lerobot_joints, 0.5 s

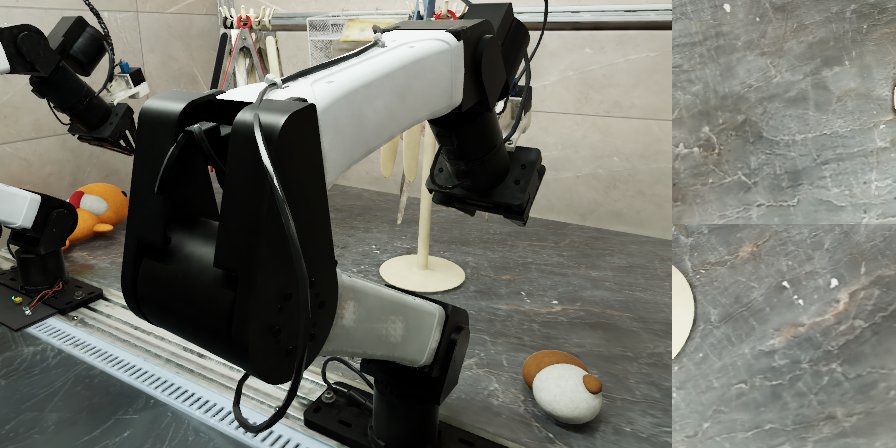R joints -4 31 42 -55 0 0, 195 -321 184, 71 -6 -71, -8 -100 0, 56. L joints 2 32 43 -57 -1 -2, 196 314 185, 69 4 -72, 7 -100 1, 16. Camera -374 -458 372, 80 49 -34, 53 -85 0
{"right_j1.pos": -4.0, "right_j2.pos": 31.1, "right_j3.pos": 41.7, "right_j4.pos": -55.3, "right_j5.pos": 0.4, "right_j6.pos": 0.1, "right_grip.pos": 60, "left_j1.pos": 2.1, "left_j2.pos": 32.0, "left_j3.pos": 42.8, "left_j4.pos": -57.4, "left_j5.pos": -0.7, "left_j6.pos": -2.1, "left_grip.pos": 17}

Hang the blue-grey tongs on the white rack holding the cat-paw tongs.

{"right_j1.pos": -4.0, "right_j2.pos": 31.1, "right_j3.pos": 41.7, "right_j4.pos": -55.3, "right_j5.pos": 0.4, "right_j6.pos": 0.1, "right_grip.pos": 59, "left_j1.pos": 5.9, "left_j2.pos": 31.0, "left_j3.pos": 41.6, "left_j4.pos": -56.5, "left_j5.pos": 0.3, "left_j6.pos": 0.3, "left_grip.pos": 16}
